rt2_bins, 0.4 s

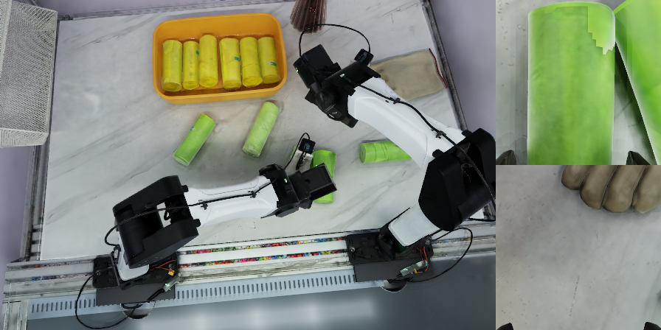R 340 -212 123, 38 -33 -86, -66 -75 -1, 77. L 175 -91 35, 40 -21 -89, -46 -89 1, 69. Camera -45 31 909, 30 -2 -95, -9 -100 -1

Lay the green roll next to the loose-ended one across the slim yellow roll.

0 128 128 128 128 128 128 43 128 128 131 127 128 128 77
